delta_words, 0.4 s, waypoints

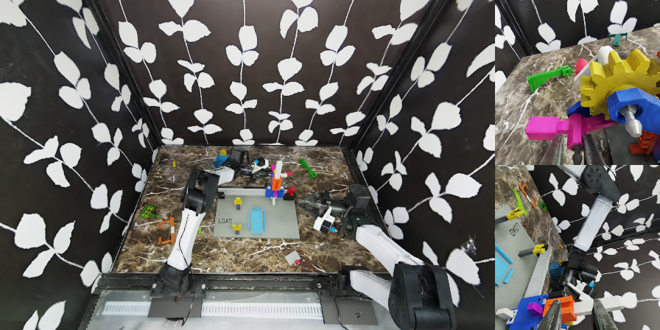R 204 656 361, -98 6 21, 1 -95 32, 25. L 112 790 596, 97 25 2, -3 20 -98, 17. Camera 883, 1 77 63, 100 -1 0

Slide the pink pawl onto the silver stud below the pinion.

R right 0 close 1 L right 6 up 2 near 2 tipaway 0 close 17
